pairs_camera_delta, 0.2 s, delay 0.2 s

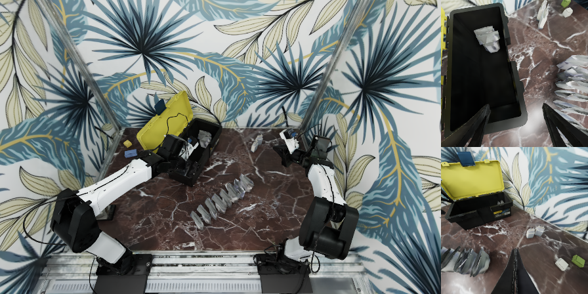R 237 5 841, -62 -30 72, 74 -52 42, 0. L -132 71 851, 35 10 93, 82 46 -35, 82. Camera 894, 0 -62 -78

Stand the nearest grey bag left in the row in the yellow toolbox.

R: position x=+0 y=+0 z=+0 rotation rx=-0.1 ry=+0.0 rz=+0.0 | L: position x=-4 y=+48 z=-46 rotation rx=-0.4 ry=+3.1 rz=+4.2 grip=+1
